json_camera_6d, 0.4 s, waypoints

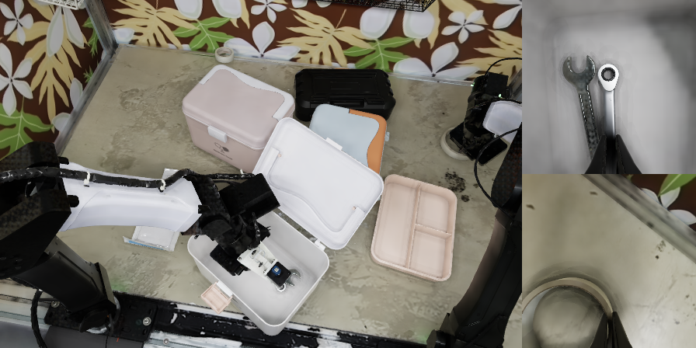R 513 -52 904, 43 27 86, 49 73 -47, 8. L -12 176 745, 33 60 73, -65 70 -29, 11. Camera 755, 0 -53 -85
{"right": {"position": [0.513, -0.052, 0.904], "rotation": [0.762, -0.622, -0.180, 0.488, 0.734, -0.473], "gripper": 0.008}, "left": {"position": [-0.012, 0.176, 0.745], "rotation": [0.684, 0.384, -0.620, -0.653, 0.701, -0.285], "gripper": 0.011}}

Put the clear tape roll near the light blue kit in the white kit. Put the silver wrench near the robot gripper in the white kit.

{"right": {"position": [0.499, -0.070, 0.875], "rotation": [0.761, -0.625, -0.174, 0.495, 0.733, -0.467], "gripper": 0.000}, "left": {"position": [-0.012, 0.170, 0.735], "rotation": [0.683, 0.384, -0.621, -0.654, 0.700, -0.286], "gripper": 0.024}}
